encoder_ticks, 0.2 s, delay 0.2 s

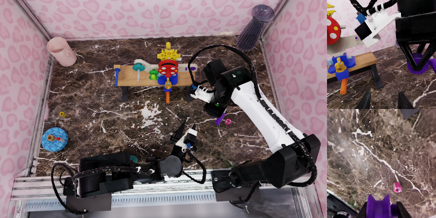R joints 21 90 79 -78 1 -33, 258 -208 153, 0 0 -100, 81 -58 0, 35. L joints -82 114 45 74 -58 15, 200 -108 159, 91 -42 0, -41 -89 -18, 34. Camera 5 -2 879, 34 -1 -94, -4 -100 0
2287,3067,2945,1163,2062,1668,35,1116,3347,2555,2891,1386,2214,34

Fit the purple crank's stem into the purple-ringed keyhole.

2287,3067,2945,1163,2062,1668,21,1074,3425,2638,2884,1433,2251,34
